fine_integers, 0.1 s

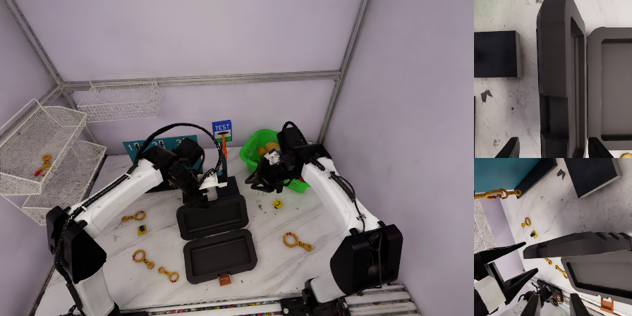R 309 -140 253, 23 68 -70, -26 -65 -72, 24. L 305 16 195, 10 -36 -93, -99 -12 -6, 52. Camera -126 -65 822, 69 -5 -72, -8 -100 -1
30880,-13988,25279,-23068,4273,-1454,2360,30473,1559,19472,21563,-19315,4720,5246

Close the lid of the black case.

30859,-13982,25280,-23069,4251,-1462,2350,32181,632,19926,21568,-18761,5121,5383
